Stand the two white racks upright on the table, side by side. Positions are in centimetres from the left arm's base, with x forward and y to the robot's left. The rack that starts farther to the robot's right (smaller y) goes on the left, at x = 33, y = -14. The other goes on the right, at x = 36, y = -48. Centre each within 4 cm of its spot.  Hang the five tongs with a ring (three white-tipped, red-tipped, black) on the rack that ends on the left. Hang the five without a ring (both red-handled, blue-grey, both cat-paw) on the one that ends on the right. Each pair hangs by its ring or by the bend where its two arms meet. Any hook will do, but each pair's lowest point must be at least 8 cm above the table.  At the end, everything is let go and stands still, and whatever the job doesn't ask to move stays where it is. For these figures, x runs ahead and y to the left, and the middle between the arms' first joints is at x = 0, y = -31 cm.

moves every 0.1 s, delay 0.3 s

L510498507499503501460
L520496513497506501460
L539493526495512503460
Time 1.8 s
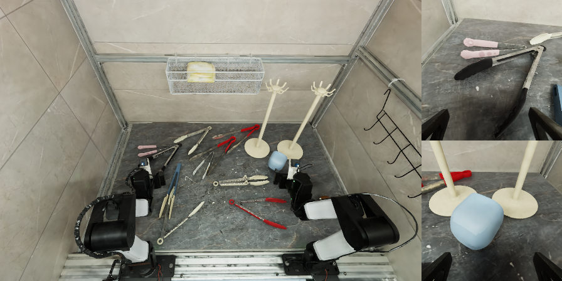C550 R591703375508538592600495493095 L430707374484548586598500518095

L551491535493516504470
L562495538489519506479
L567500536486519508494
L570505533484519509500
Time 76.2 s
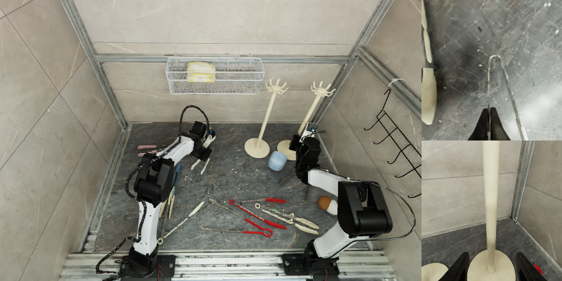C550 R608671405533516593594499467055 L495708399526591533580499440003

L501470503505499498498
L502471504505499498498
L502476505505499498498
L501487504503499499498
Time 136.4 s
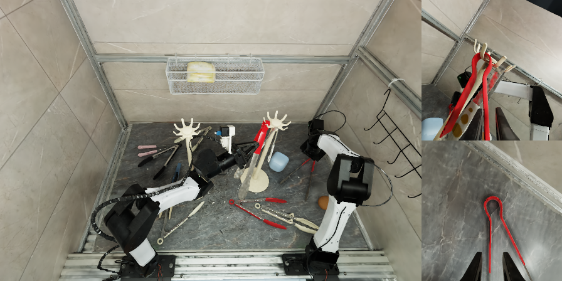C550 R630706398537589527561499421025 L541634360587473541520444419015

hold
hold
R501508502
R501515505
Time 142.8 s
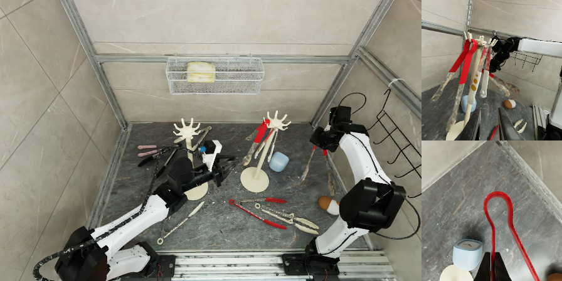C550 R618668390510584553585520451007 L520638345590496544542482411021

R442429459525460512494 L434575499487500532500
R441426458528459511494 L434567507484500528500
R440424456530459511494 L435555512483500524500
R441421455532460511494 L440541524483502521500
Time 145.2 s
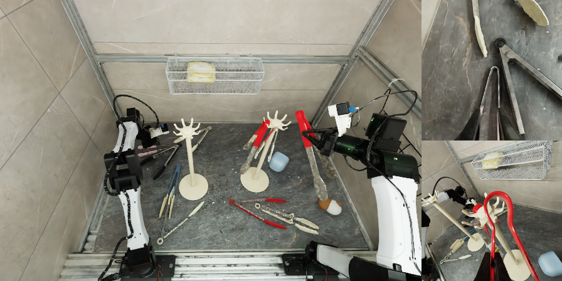C550 R575617358430530565572535560007 L434702416537586534535521409021

R501502501 L501511492494500498500
L501505495497500499500
hold
L500498500
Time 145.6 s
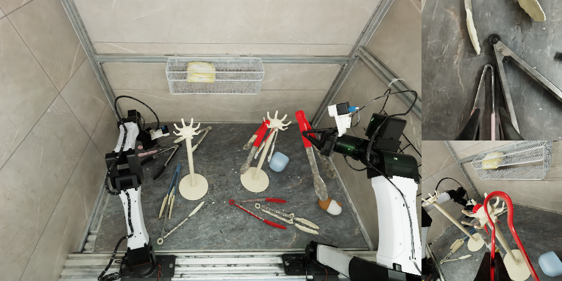C550 R575618358430530565572535560007 L434706414538588529535515407021

L500498501
L500498501
L500498501
L500498501
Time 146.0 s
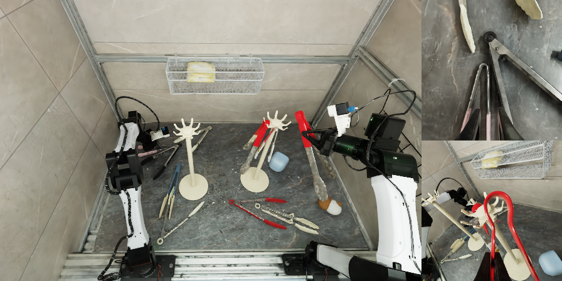C550 R575618358430530565572536560007 L435707413539588527535513407021

L500498501
L500498501
L500498501
hold
R496503502
R491508503
R488510504
R490512504
R495506504
R499502503502503501494
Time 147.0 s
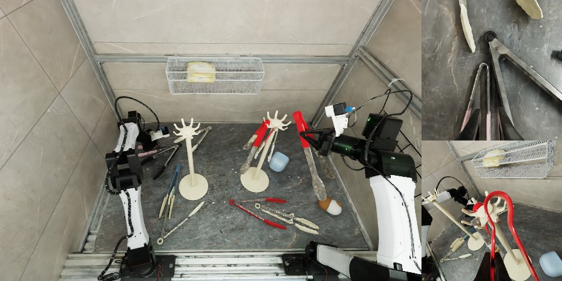C550 R573619359430531564571535561007 L434707413539588527535513407021

R501499502502502501494
hold
hold
hold
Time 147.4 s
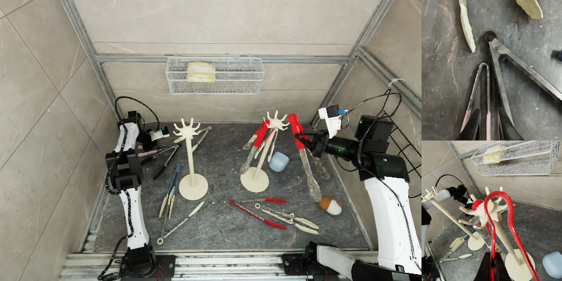C550 R571622359430531564571535561007 L434707413539588527535513407021

hold
hold
hold
hold
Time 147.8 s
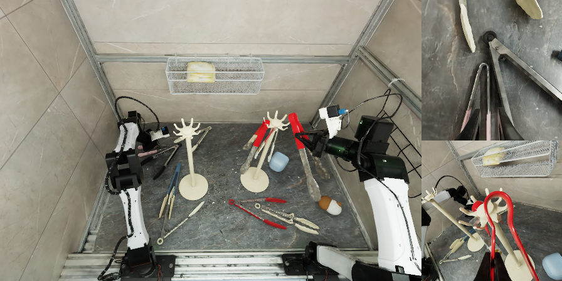C550 R571621359430530565571535561007 L434707413539588527535513407021

hold
hold
R498507500498500499494
R495513501496499499494
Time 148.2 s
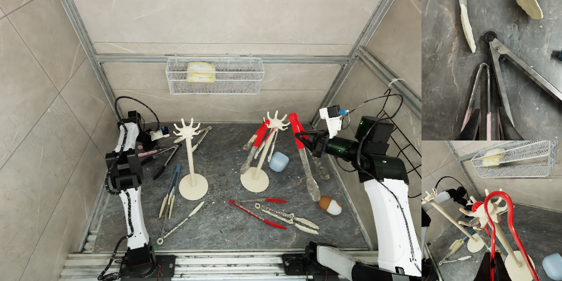C550 R571621359430530565571535560007 L434707413539588527535513407021

R493517500495498499494
R492517499495497499494
R494512500497498500494
R496507500
R498504500
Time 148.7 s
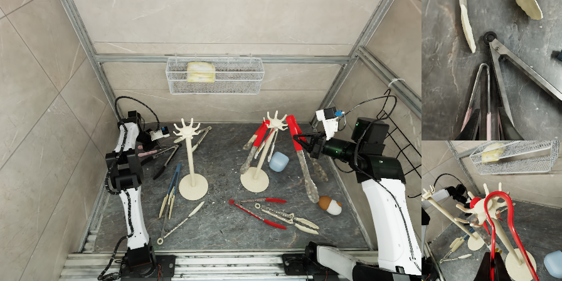C550 R569625360430532564571537560007 L434707413539588527535513407021

hold
hold
hold
hold
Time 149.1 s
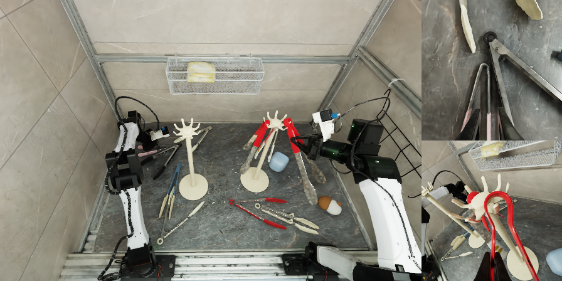C550 R569627360429534562571538560007 L434707413539588527535513407021

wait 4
R499502500501499502494
R498505500503499504494
R498506499505498506494
R498503499506497507494
R498501500507498508494
R497502501506497509494
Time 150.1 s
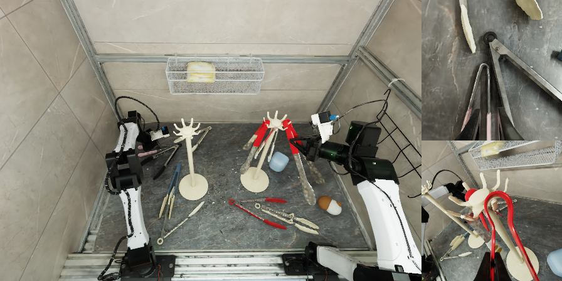C550 R568629360429532562570538560006 L434707413539588527535513407021

R496501501506497510494
R495501502505497511494
R495501503505497512494
R495500503505498512494
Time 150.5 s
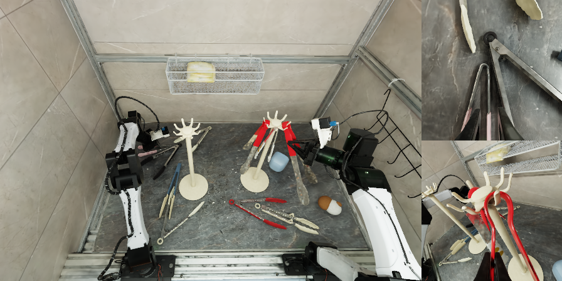C550 R567631359426523563567538564006 L434707413539588527535513407021

R495500504505498513494
R494500504505499513494
R494499504506499512494
R494499505506499512494
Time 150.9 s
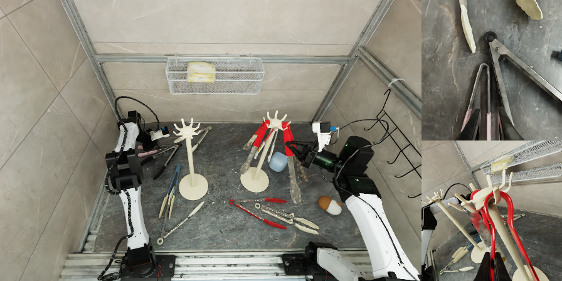C550 R566633360424512564563539567006 L434707413539588527535513407021

R495498506506500512494
R495498507506500512494
R496498507507501512494
R496498506507501512494
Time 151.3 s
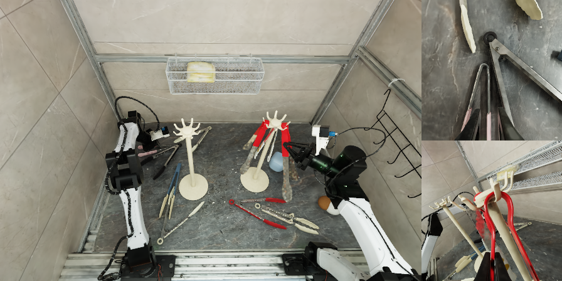C550 R564634360422498563556541572006 L434707413539588527535513407021

R497497506506501510494
R498497505504501509494
R499497504502501506494
R500497504501501504494
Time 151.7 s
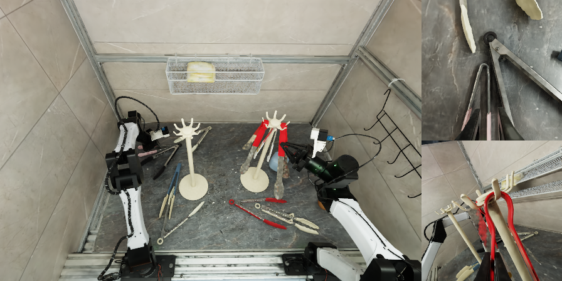C550 R562635361423485562552542575006 L434707413539588527535513407021

R501497504
R501498504
R501499504
R501499504
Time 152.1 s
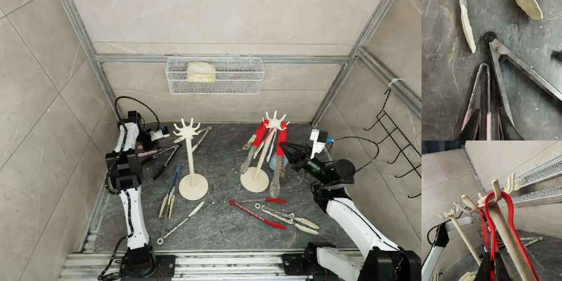C550 R562634361423480561549542576006 L434707413539588527535513407021

R501500504
R501500504
R501500503
R501500502
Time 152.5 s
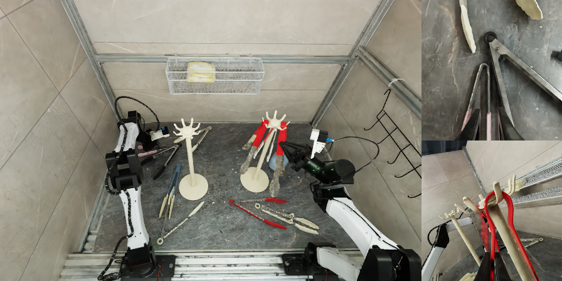C550 R562634362423479561549542577006 L434707413539588527535513407021

hold
hold
R500500500500500500514
hold
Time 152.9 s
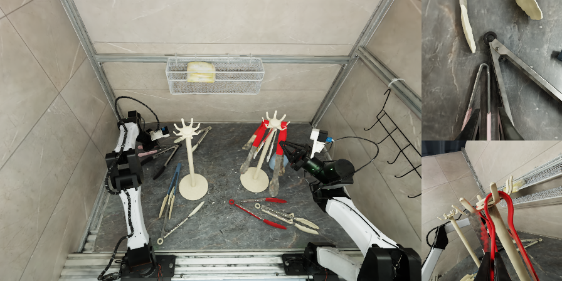C550 R562634362424479561549542576006 L434707413539588527535513407021

hold
R501500501500500500493
R500500500
R500500500
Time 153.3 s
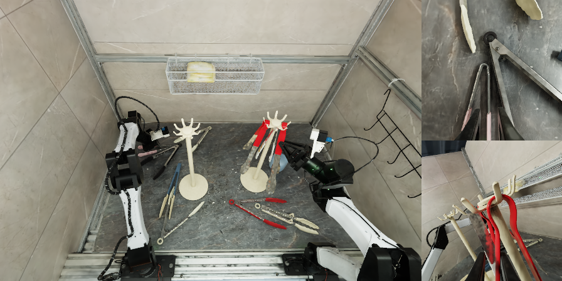C550 R562634362424478561549542576019 L434707413539588527535513407021

hold
R500500499
R506500494
R512500490
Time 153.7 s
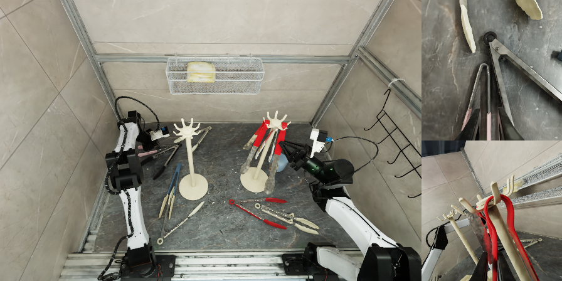C550 R562634363424479562549543576013 L434707413539588527535513407021

R518501483500501500500
R521503478500502500500
R517507479
R513509483498501500500
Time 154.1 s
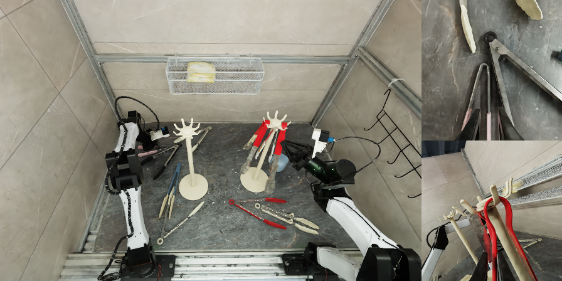C550 R564633362425478562550543576013 L434707413539588527535513407021

R506511491497500500500
R502511495496499500500
R501510498496499500500
R501511499496500500500
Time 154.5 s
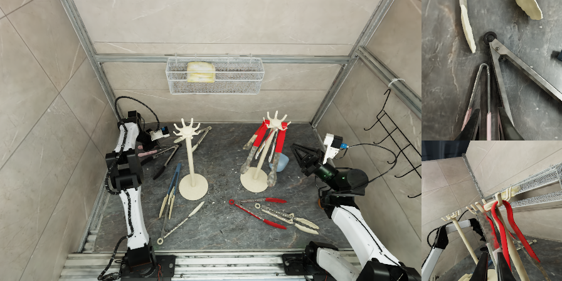C550 R570632356427476564552540575013 L434707413539588527535513407021

R502510499496500500500
R502510499496500500500
R502510500497500500500
R501508501
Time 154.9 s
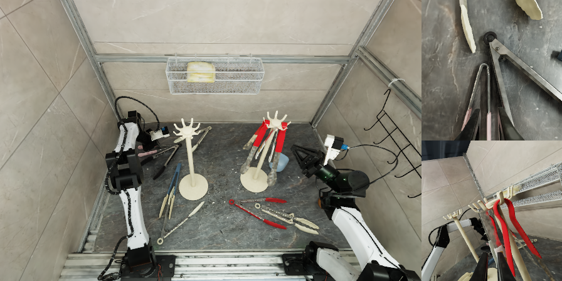C550 R570632355426477563552540575013 L434707413539588527535513407021

R500505501
hold
hold
hold
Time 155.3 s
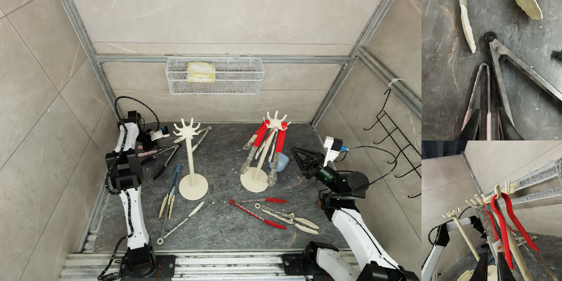C550 R570634355426478564552542574013 L434707413539588527535513407021

L497507503498500504494
L494514506497500509494
L492521508495499512500
L491536503491499512500
L496543497489499509500
L499540492489500506500
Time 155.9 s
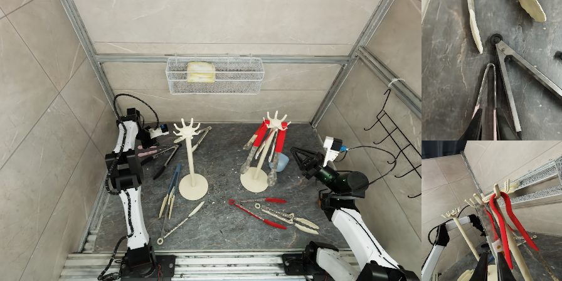C550 R570635355426478564552542574013 L433703416536588531535518408015

L500531492491500504500
L501527494493500502500
L502526495493500502500
L502527496494500502500
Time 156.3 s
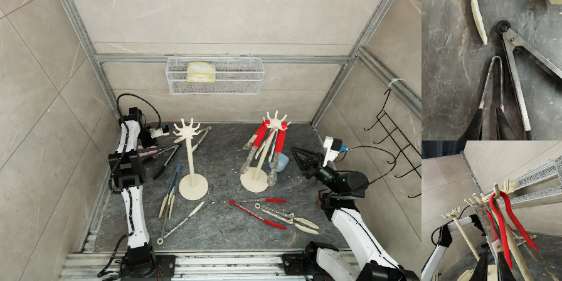C550 R570635355426478564552542574013 L431707417529591528534518408015

L502531495494500502500
L502536494494500502500
L503540493493500501500
L503538494494500502500
L502534497496500502500
L503536496496500502500
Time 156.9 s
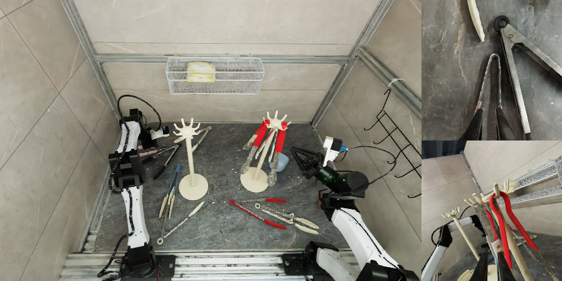C550 R570635355426478564552542574013 L431710416529592526534516407015

L503530497497500502500
L502524498497500502500
L502518499498500502500
L502516498497500502500
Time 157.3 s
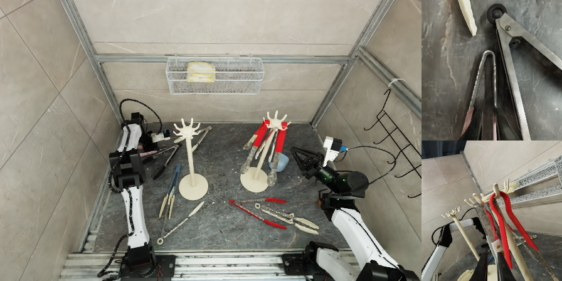C550 R570635355426478564552542574013 L431715415529592525534514407015

L502516497497500502485
L503517497496500502485
L502516497497500502500
L502516495496500501500
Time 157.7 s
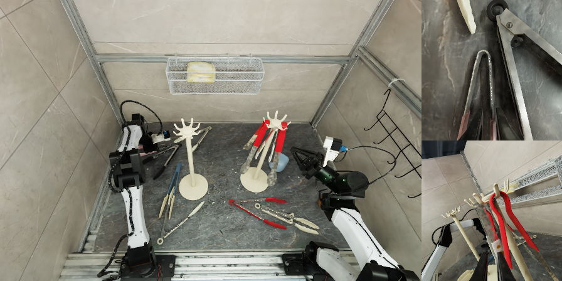C550 R570635355426478564552542574013 L431716415529592526534515407010

L501516494496500501500
L501515494495500501500
L501503494495500501497
L501491493495500501497
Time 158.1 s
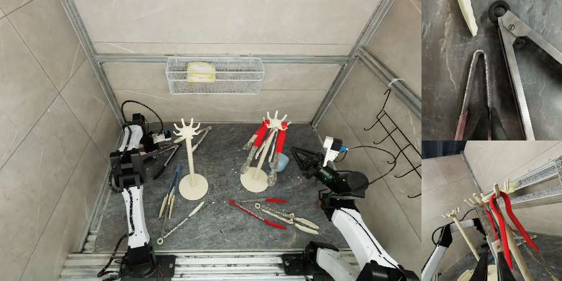C550 R570635355426478564552542574013 L431716416528592526534516407004

L501472491496500501497
L501455486497500500497
L500451486
L500452486
L500458490
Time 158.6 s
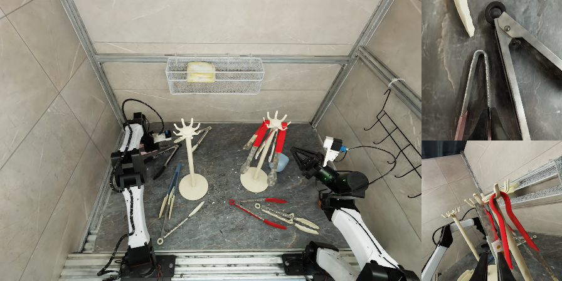C550 R570635355426478564552542574013 L432714415526594523533514407004

L499461496505499499497
L498465500506499500497
L498469501506499500497
L498472501505499499497
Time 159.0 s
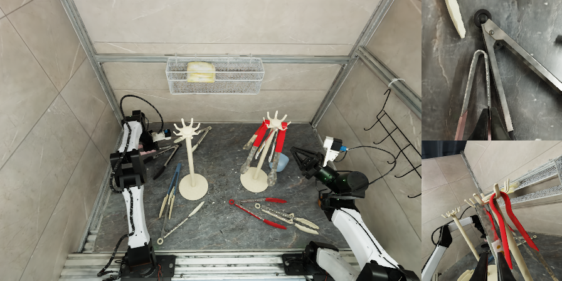C550 R570635355426478564552542574013 L432710411527595518533509406004

L498474501505499499497
L498476501504499499497
L500481502504500499497
L500489502
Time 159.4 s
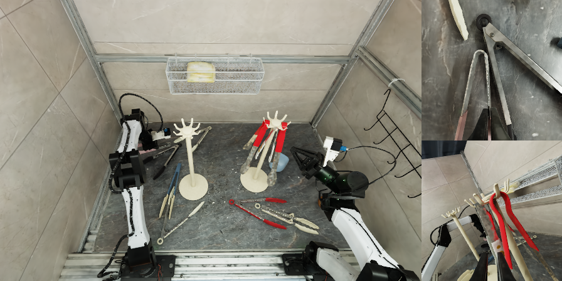C550 R570635355426478564552542574013 L432707411527594519533510406004

L500496502
hold
hold
L499503501
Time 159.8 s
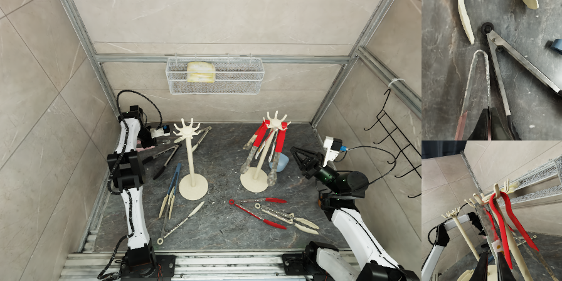C550 R570635355426478564552542574013 L432701411526594523533514407004

L499504500
L500504500
L500504500
L501504500
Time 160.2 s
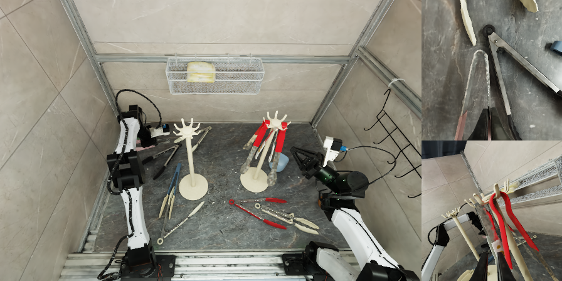C550 R570635355426478564552542574013 L432700411527593524533514407004

L501504500
L501504500
R504503501498504499500 L507493501501499498497
R509506502497507498500 L514483503503498497497
R515513503494514495500 L529463504506495493497
R521520505491519493500 L541444505509494490497
R525529507486524489500 L556425504513493486497
R529537509482528486500 L563415504515492483497
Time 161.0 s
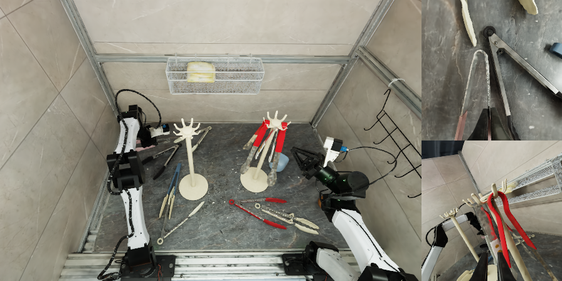C550 R571635355428480567555543572013 L433700411528593524535513407004

R534541507478530482500 L563415504515491481497
R537539503477531478500 L561419506515490480497
R540538495475530475500 L557423509515489479497
R540540488473528474500 L556422511516489479497
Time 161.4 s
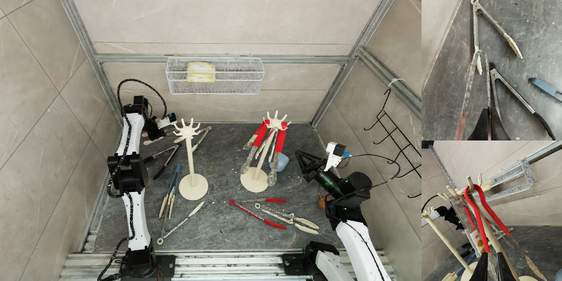C550 R578641356444493583573544553013 L448680412537586536542519411004

R540539481471525473500 L554417512518490478497
R540538476470523472500 L552412512520491478497
R537533474471519474500 L551406509522492477497
R533528473474516476500 L550400506524492477497
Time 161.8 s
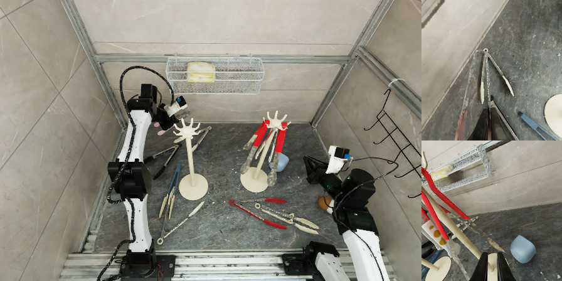C550 R588648356469516594591535523013 L464660413547574549552521417004

R526521477479512481500 L551397498523493476497
R519515481484508485500 L552395492523494476497
R511506488491504490500 L553402481519494477497
R506499493496501494500 L553409472516494478497
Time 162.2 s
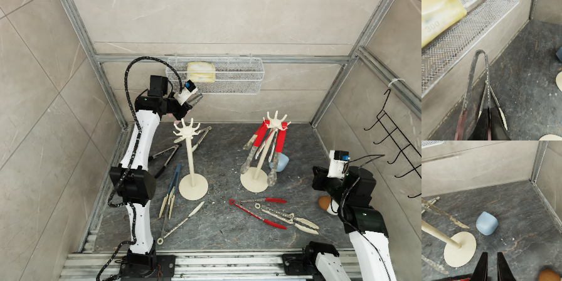C550 R600659349500548588599512493012 L483637414557554562563521425004

R501494497499499497500 L553425459510495481497
R499491499 L553436450506496484497
R498490500 L549455442500498489497
R498489500 L546473438496499493497
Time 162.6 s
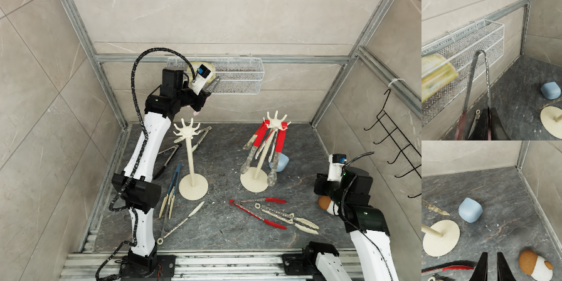C550 R604664346510557581599502486012 L502616407565534568567516427004

R498491500 L540493436491499498497
R498495500 L536507434488500502497
R498499500 L533516436487500504497
L531519437487500505497
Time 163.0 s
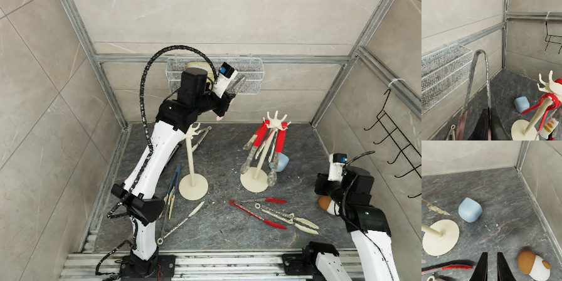C550 R604662346511557582599501487012 L522604386573529562563508423004

L528521456490499504497
L527521474494497502497
L520519498498495500497
L515515511501493498497
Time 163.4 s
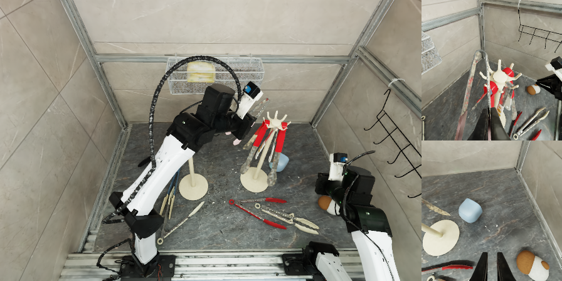C550 R604662346511557582599500487012 L537609362576541550556499417004

L509499515504494496497
L507493512505495495497
L505491509505496496497
L505491509505496496497
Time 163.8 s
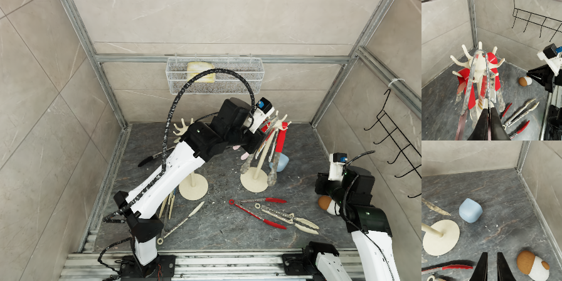C550 R604662346510557582599500487012 L543619357574548547555495417004

L505492508505496497497
L505492508505496497497
L505493507504497497497
L504495505503498498497
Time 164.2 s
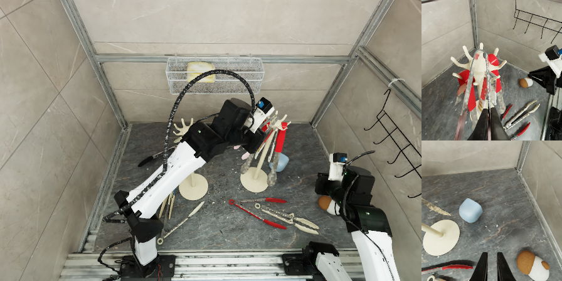C550 R604662346510557582599500487012 L543619358574547548556495417004

L503498504
L502500502
L502502501
L501503500
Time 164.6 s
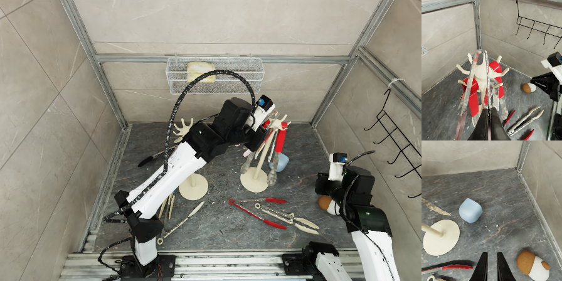C550 R604662346510557582599500487012 L544616359574543552558497419004

L501503500
L501502499
hold
hold
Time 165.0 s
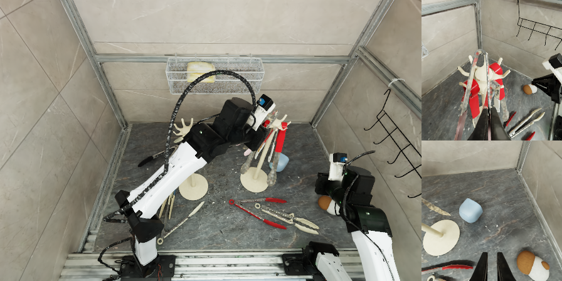C550 R604662346510556582599500487012 L544616360574543552559497419004

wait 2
L499507501498499501497
L498514502497498503497
L499520503496499504497
L500522504496499505497
L500519503498499503497
L499518503
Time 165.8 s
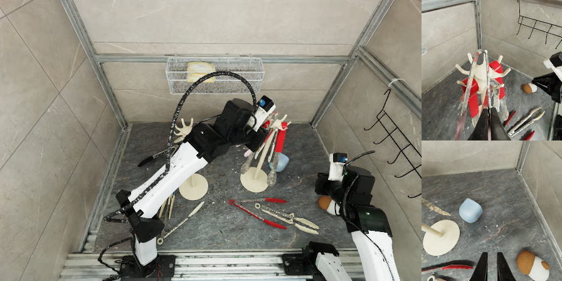C550 R604662346510556582599500487012 L545618360573544552559496419004

L497515502501499498497
L493509500503499496497
L492511500503499496497
L495511501503499495497
